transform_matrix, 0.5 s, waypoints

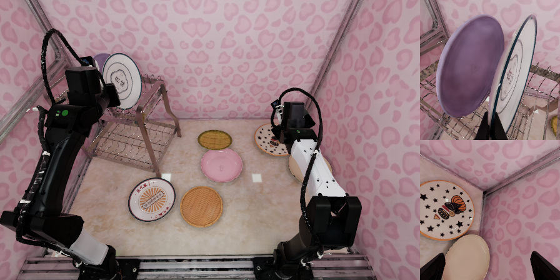R 451 -384 272, 74 -42 -53, 8 -73 68, 94. L 449 292 442, 91 22 -37, 24 -97 1, 6. Camera -130 -52 873, 64 0 -77, -1 -100 -1
right matrix: 0.673 0.077 0.736 0.451 0.541 -0.730 -0.418 -0.384 0.504 0.679 -0.533 0.272; gripper: 0.094
left matrix: 0.352 0.239 0.905 0.449 0.100 -0.971 0.217 0.292 0.931 0.014 -0.365 0.442; gripper: 0.006

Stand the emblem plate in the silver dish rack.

right matrix: 0.674 0.077 0.735 0.451 0.541 -0.729 -0.419 -0.384 0.504 0.680 -0.533 0.272
left matrix: 0.356 0.249 0.901 0.446 0.090 -0.968 0.232 0.291 0.930 -0.001 -0.368 0.430; gripper: 0.000
